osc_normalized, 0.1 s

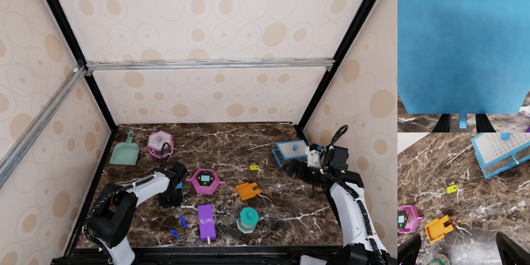R 329 -336 198, 60 23 -76, -13 -92 -38, 93. L 253 167 22, -1 -1 -100, 19 -98 1, 27. Camera -109 38 907, 67 2 -74, 2 -100 -1

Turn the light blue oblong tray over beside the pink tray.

[0.000, 0.000, 0.000, 0.000, 0.000, 0.000, -1.00, 0.000, 0.000, 0.000, 0.000, 0.000, 0.000, 1.00]
